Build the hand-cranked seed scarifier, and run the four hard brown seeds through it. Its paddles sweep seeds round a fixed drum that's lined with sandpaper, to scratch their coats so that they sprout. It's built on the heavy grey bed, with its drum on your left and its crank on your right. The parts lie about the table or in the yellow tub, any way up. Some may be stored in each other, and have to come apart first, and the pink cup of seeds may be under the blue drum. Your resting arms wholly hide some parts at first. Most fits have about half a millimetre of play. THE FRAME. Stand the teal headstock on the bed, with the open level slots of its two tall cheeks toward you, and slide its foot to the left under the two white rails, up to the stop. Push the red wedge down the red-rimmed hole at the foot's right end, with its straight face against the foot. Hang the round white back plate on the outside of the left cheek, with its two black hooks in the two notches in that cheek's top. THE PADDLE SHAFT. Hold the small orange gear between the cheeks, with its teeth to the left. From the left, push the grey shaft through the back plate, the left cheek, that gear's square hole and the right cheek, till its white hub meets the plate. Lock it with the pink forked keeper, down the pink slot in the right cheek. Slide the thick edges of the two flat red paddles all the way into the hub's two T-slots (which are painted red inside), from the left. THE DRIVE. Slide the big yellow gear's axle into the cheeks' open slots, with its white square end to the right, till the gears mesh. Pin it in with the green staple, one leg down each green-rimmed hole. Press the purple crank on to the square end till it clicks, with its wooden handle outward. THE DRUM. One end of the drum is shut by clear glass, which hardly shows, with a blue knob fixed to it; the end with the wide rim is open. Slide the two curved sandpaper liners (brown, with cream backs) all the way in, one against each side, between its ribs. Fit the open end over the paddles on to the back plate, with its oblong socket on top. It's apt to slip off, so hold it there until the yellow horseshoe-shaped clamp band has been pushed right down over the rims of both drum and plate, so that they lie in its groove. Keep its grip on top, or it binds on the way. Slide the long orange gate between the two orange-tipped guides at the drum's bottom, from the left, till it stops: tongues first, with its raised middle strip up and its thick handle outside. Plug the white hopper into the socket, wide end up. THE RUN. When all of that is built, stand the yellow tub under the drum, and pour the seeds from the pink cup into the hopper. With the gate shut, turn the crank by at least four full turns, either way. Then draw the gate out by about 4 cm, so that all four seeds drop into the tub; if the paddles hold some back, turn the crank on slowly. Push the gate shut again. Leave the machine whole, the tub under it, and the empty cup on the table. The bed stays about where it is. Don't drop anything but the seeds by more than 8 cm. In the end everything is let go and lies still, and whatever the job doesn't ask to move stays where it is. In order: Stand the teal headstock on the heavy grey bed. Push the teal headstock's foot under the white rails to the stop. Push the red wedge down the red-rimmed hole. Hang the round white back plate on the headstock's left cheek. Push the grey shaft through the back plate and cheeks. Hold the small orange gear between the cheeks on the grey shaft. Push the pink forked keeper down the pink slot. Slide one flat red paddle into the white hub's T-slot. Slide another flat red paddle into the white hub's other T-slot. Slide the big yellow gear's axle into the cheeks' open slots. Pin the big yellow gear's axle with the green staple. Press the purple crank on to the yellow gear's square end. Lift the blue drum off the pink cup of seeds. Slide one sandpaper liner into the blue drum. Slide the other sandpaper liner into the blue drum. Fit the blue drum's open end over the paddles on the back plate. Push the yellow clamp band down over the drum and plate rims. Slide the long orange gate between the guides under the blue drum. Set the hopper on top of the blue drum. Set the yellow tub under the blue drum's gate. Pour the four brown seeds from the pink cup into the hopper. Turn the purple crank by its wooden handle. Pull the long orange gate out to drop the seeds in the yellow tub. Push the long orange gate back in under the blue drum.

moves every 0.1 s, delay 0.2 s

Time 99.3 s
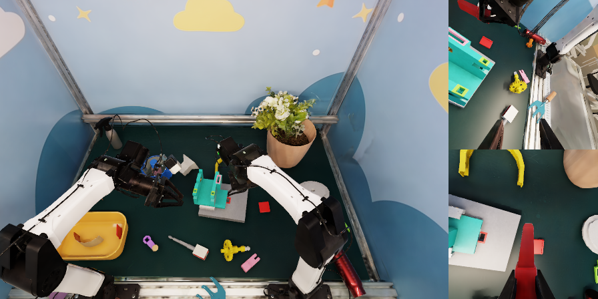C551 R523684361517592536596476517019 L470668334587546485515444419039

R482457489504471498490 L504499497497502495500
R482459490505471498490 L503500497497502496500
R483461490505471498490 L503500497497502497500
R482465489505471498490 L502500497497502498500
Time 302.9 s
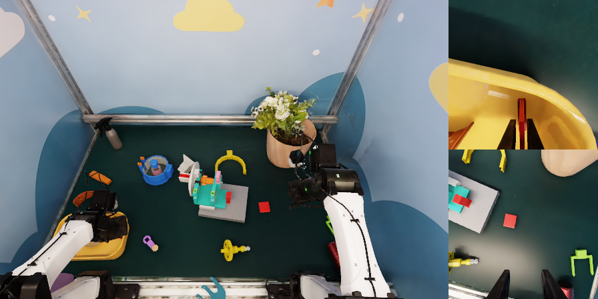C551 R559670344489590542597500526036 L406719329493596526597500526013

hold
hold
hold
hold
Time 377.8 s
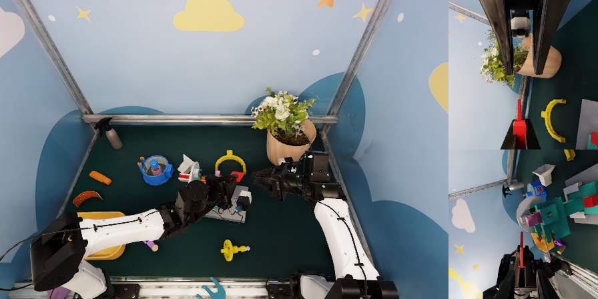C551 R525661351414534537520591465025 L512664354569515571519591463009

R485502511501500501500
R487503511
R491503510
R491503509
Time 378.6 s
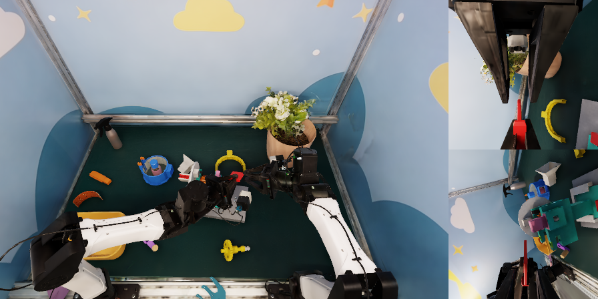C551 R519662354413533538520592466025 L512664354569515571519591463009

R494503506
R496502505
R496503504
R497503503
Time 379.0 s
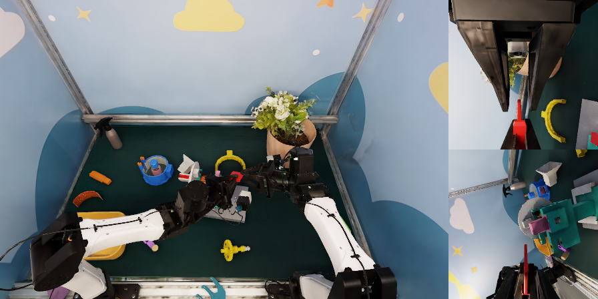C551 R517662355413533538520592466025 L512664354569515571519591463009

R498502502
hold
hold
hold
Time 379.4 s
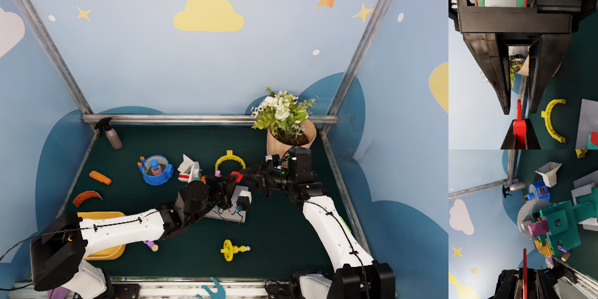C551 R516663356413533538520592466025 L512664354569515571518591463009

hold
R500500499500500500475
R500500499500500500475
R500500499500500500491
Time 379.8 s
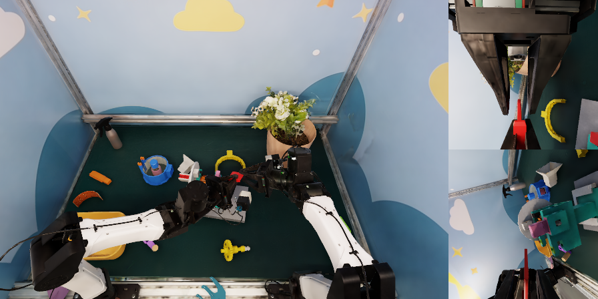C551 R516663356413533538520592466017 L512664354569516571518591462009

hold
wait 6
L500501500501500500514
L500501500501500500513
L500500500500500500511
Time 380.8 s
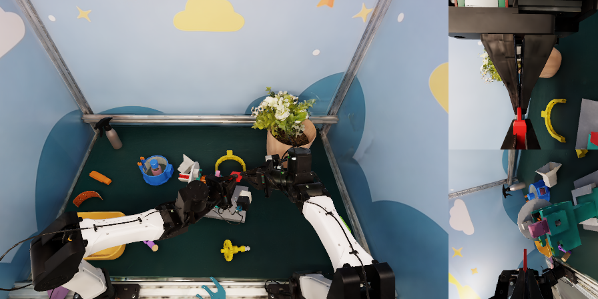C551 R516663356413533538520592466003 L512664354568516571518591463009

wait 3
L495499493
L491498486
L486497483
L483495481
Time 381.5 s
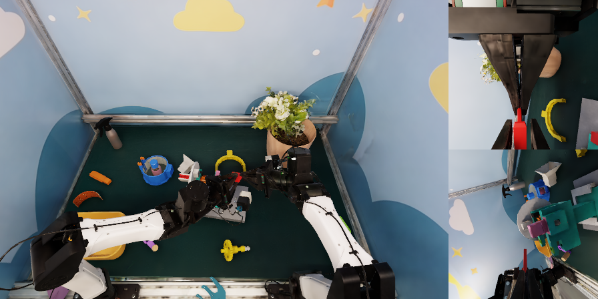C551 R516664356413533538520592465003 L511664354568516571518591463021

L483493484
L485495487
L488500491
L489502491
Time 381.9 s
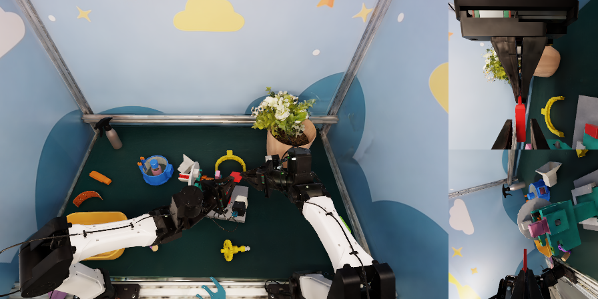C551 R516663356413533538520592466003 L508662350569514571518591464021

L489503490
L488502489
L488500489
L489500491
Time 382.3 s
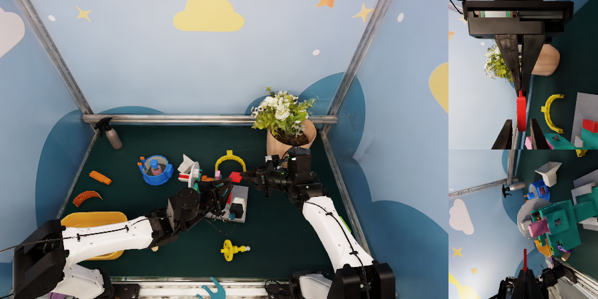C551 R516663356413533538520592466003 L507662348569515571518591464021

L490501493
L492503494
L493503495
L494503495
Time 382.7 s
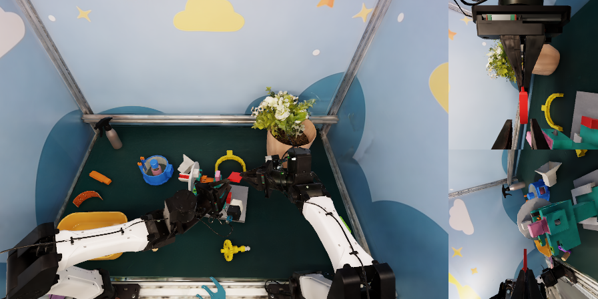C551 R516663356413533538520592465003 L505661347569514571518591464021

L494502495
L494502495
L495501497
L497501499
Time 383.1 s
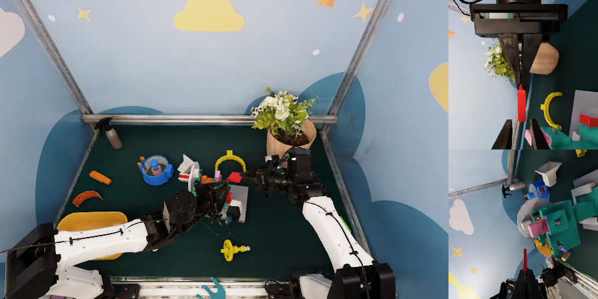C551 R516663356413533538520592465003 L504662346568515571518591464021

L499502500
L500502500
hold
hold
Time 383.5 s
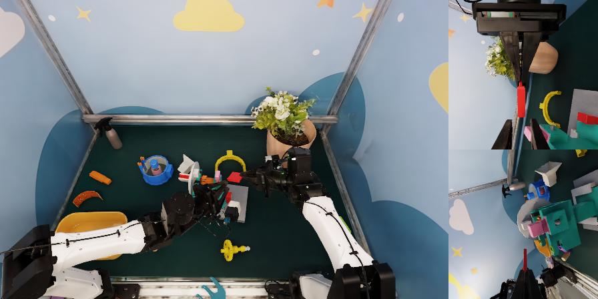C551 R516663356413533538520592466003 L503662345568515571518591463021

hold
R496500499504498499498 L490495499498501504500
R493500497508496498498 L480490498495502507500
R488500495513494497498 L469482495491504510500
R485501494516492496498 L464476494488505512500
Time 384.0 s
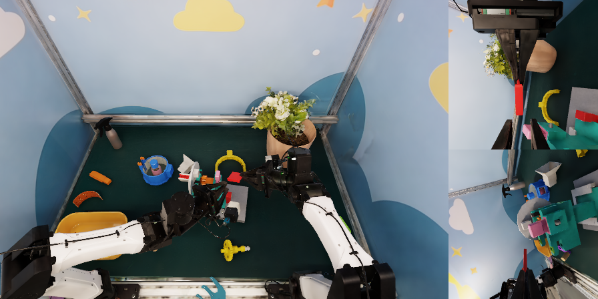C551 R516663356413533538520592466003 L503662345568517571517591462021

R487503495515493496498 L470480493488506511500
R487504496516493496498 L470488489484507513500
R486505496517493496498 L468497487480508514500
R487505496516493497498 L470500488481507513500
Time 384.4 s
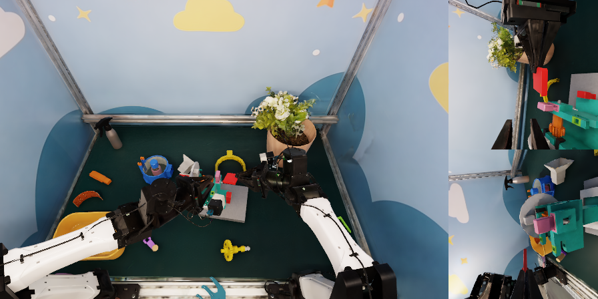C551 R512662354411531535525595481003 L491652344568527568510589455021

R486504495518493497498 L466498485479508511500
R485503495520492497498 L464500481477509510500
R487503496516494497498 L471502483480508508500
R486502496518493497498 L469505480479508506500
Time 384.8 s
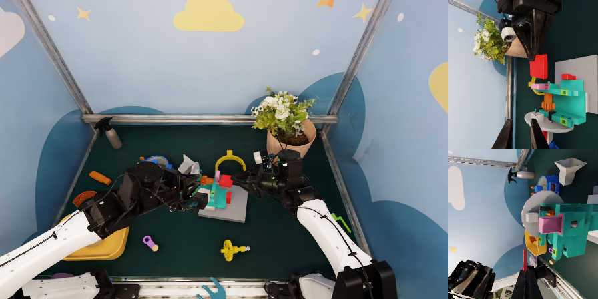C551 R507663352410528532529596498003 L481648342566545560499581441021

R485502496520493497498 L466510477476509505500
R487504496516494498498 L472508482480508503500
R486505496517493498498 L473508479480508499500
R485505497519493498498 L473513476478509496500
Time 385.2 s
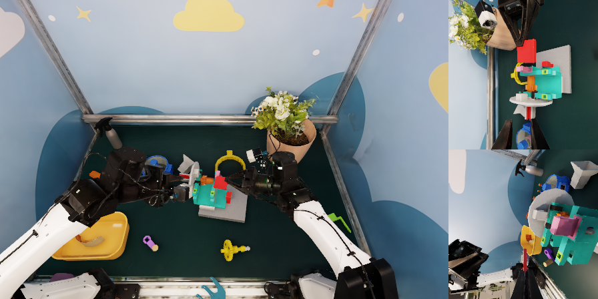C551 R503662350408526530531594516003 L469649341564559549494567426021

R487506497516494498498 L479510480482508495500
R486507497517494498498 L478509480483506491500
R484508497518493498498 L478510478483506486500
R481509496521492498498 L473513478482504482500
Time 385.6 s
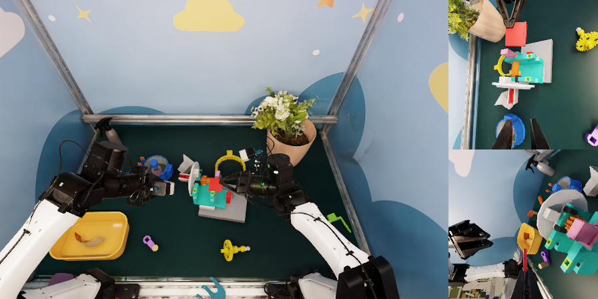C551 R499661348406522527531589533003 L459653339564566539496554416021

R479509495523492498498 L473514479482503479500
R479509495524492498498 L484510479486505479500
R479507495525492499498 L491504480489505480500
R480507496525492499498 L500498483494506485500
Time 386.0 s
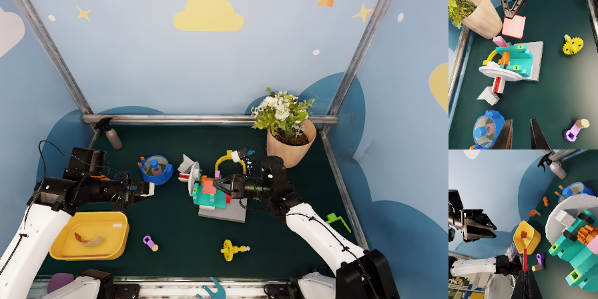C551 R494661346405519523528581551003 L449658336571563532505540409021

R480507495525492500498 L504494487497506489500
R479507495526492500498 L506493490499506492500
R479507494526493501498 L505495492498505493500
R479507494526493501498 L504496493498503494500
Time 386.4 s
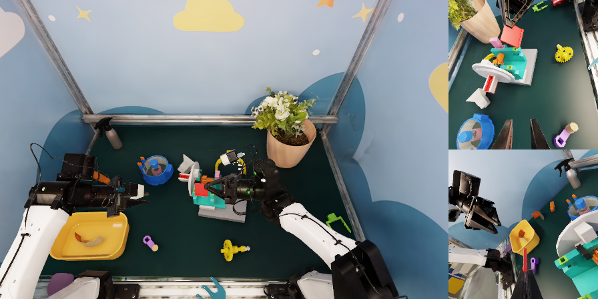C551 R488661344403515518523566572003 L445660333578556527509532406021

R479507494526493502498 L503497494498503495500
R479506494526493502498 L502498495498502496500
R479506494525493502498 L502498497498502497500
R480505493525494503498
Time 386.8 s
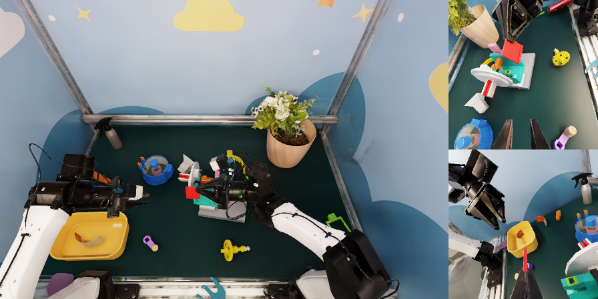C551 R481661341401510511515545588003 L446659331581554525508532406021

R479504493526494504498
R479503493526494505498
R478503493526494505498
R479502494526495505498
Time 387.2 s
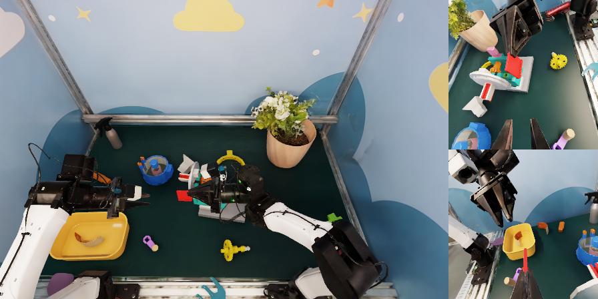C551 R474662338400505504505520598003 L447659330583551523507531405021

R480499494525495506498
R484497497520497505498
R486496498517497505498
R487497498515498505498
